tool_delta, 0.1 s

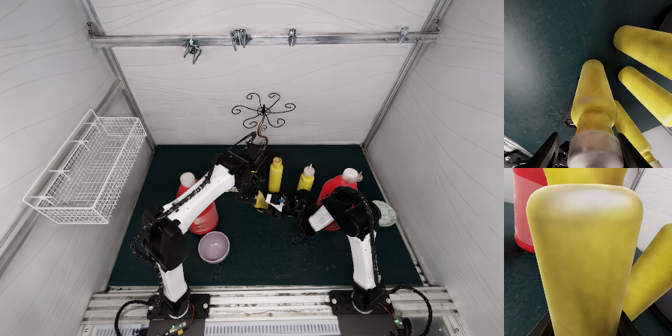R 33 798 487, -94 11 31, 26 -32 91, 49. L 0 681 449, 21 95 24, 21 -29 93, 55. Camera 880, 0 76 64, 100 0 0

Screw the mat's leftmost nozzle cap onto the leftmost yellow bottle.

R500500500500500500494 L500504487496500499501
